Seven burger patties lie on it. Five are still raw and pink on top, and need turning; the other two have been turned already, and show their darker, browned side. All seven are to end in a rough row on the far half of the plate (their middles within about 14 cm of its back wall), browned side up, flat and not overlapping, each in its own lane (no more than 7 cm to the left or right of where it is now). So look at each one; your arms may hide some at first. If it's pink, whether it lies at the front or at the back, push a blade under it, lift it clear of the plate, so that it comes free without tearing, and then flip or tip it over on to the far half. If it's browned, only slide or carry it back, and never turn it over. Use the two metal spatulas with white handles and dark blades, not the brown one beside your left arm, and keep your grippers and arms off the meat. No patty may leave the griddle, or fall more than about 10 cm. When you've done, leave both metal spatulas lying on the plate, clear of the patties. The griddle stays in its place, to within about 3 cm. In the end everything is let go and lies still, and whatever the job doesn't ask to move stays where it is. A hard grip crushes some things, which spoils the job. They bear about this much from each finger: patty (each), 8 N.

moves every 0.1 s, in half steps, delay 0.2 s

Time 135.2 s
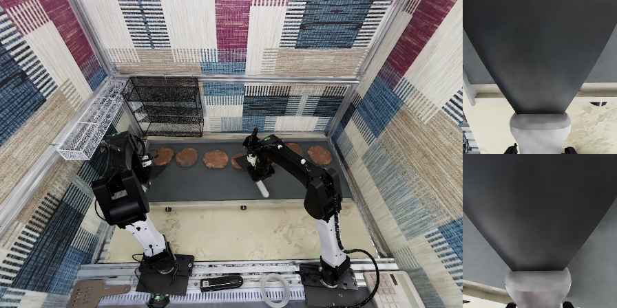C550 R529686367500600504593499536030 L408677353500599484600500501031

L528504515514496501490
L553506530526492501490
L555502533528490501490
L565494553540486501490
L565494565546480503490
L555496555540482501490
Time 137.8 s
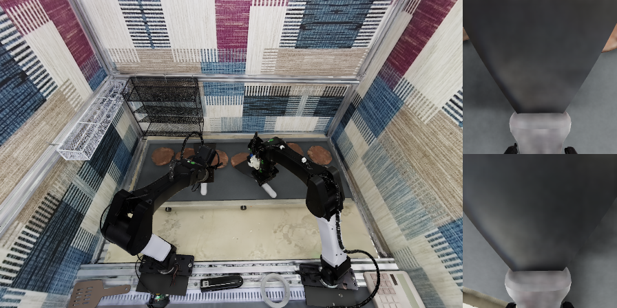C550 R537692367503600499583498556030 L470683373499587549600501501031

R561464513507448507490 L505540560515496497490
R568470509507442505490 L499540547513496498490
R574470508505440505490 L501532539510496500490
R579470505505438505490 L510506545519498497490
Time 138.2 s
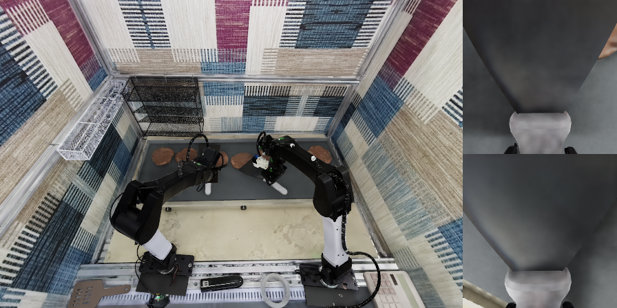C550 R547691368502600499569499572030 L472690377499587550600501501031

R582470507505436505490 L515490552527498495490
R587472504506436503490 L516488558534498494490
R587474504506436503490 L516486564542498494490
R587474502506438503490 L516480568548496495490
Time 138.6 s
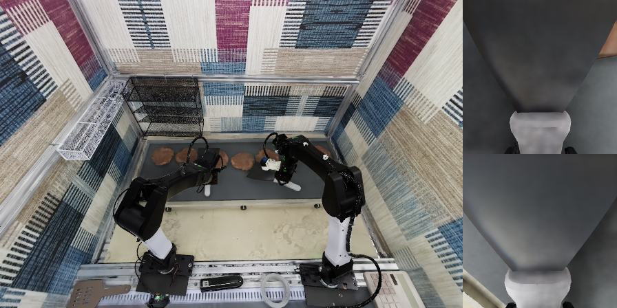C550 R561691369502600498548501588030 L471694377498587549600502501031

R587476502506440501490 L515474570554496496490
R580476505508460501490 L515464572558494497490
R572476507510480502490 L513458574562494495490
R544484514514492503490 L513448572566492494490
